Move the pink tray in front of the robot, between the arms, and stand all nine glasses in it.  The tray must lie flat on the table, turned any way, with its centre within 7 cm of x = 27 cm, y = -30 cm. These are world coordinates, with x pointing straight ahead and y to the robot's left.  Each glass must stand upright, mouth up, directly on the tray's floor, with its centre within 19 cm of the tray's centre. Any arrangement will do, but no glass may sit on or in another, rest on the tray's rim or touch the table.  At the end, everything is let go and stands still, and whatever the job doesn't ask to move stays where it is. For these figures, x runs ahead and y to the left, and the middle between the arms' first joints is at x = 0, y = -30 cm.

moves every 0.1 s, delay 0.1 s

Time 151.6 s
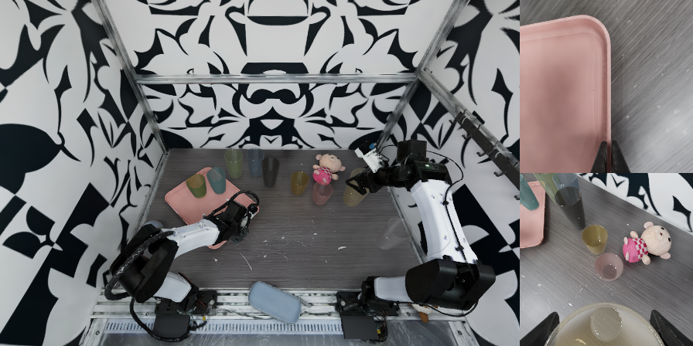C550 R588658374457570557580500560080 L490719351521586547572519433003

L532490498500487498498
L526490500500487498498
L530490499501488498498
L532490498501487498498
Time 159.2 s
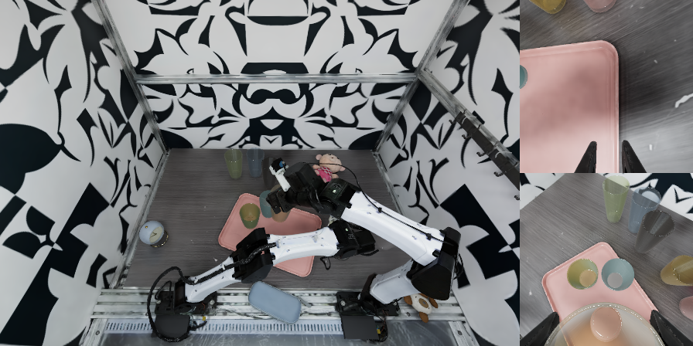C550 R520662359456569557579500561080 L563705334498584554591523467023

L499502501
R500502500 L499502500
R500502500 L499502500
L499502500
L499502500
L499502500
L499502500
hold
L494501496
L489500492500499498500
L481497486501500495500
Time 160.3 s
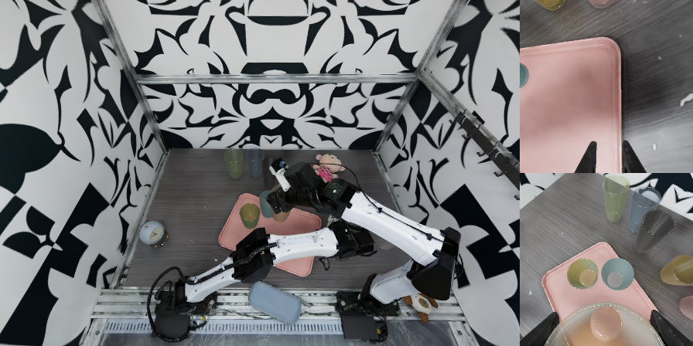C550 R520662359456569557579500561080 L559707333495584553590527467023

L482491482502500490500
L482487479503501486500
L483487479504501484500
L492492486503500487500
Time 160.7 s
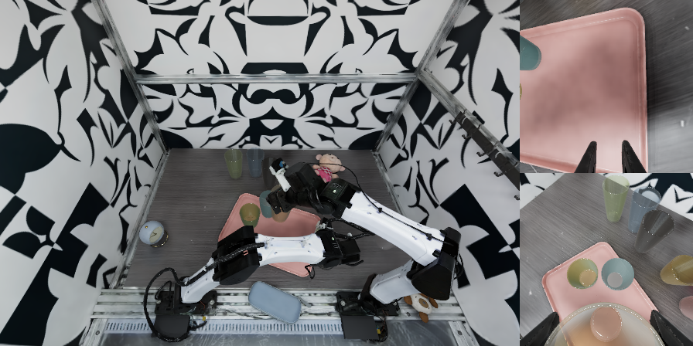C550 R520662359456569557579500561080 L547706326499584554591524465023

L491494488504500487500
L487496488504500487500
L479497486504500490500
L478492487505501489500
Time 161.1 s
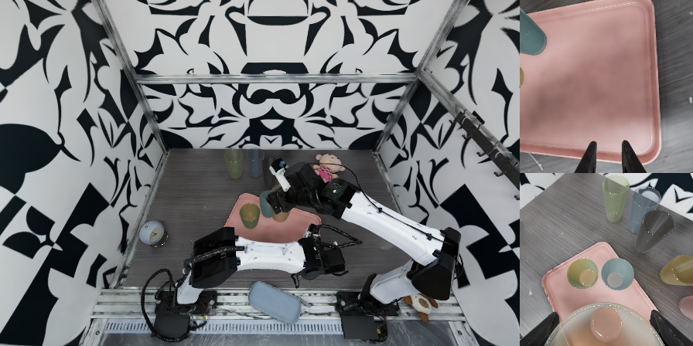C550 R520662359456569557579500561080 L537706320505584555592518464023

L480490489505501487500
L472492490506501488500
L471492492506501489500
L471491495507501489500
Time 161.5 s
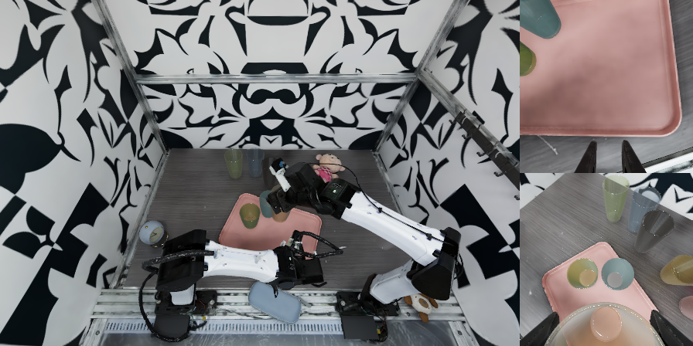C550 R520663359456569557579500561080 L525704315514582556592511462023

L470492497507501490500
L482494500506500492500
L482493504505501492500
L478493507506501492500
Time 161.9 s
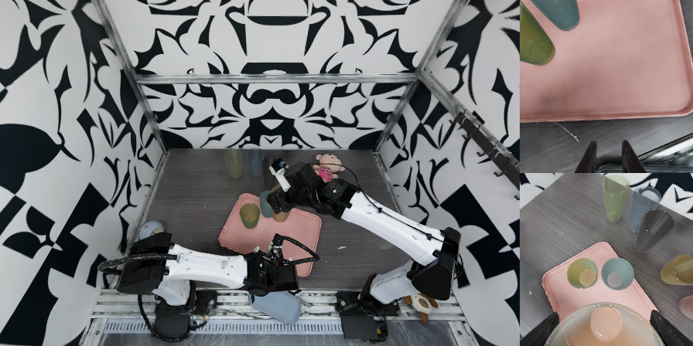C550 R520663359456569557579500561080 L515702313521579558592505461023

L467494507506502493500
L479493507506502495500
L482491515506503496500
L479492522507503497500
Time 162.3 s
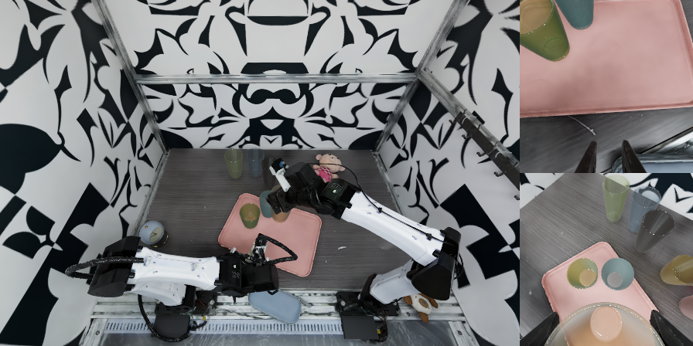C550 R520663359456569557579500561080 L505701313528576559591499459023

L470492527507504497500
L473489529507506496540
L480488532506508497540
L488491528505510498540
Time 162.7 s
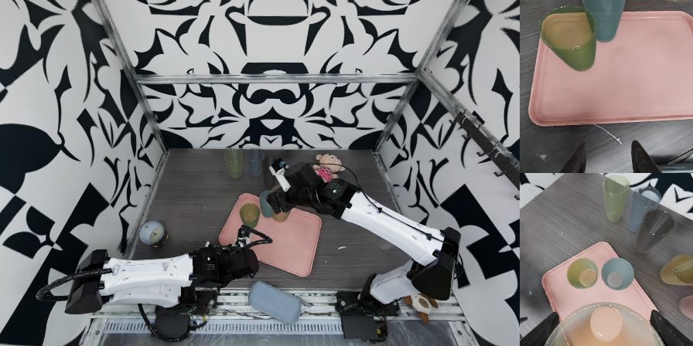C550 R520663359456569557579500561080 L492698323530571564592496461062

L493490530504512499528
L497489532505514498519
L502488528505513497505
L505486530506515496500
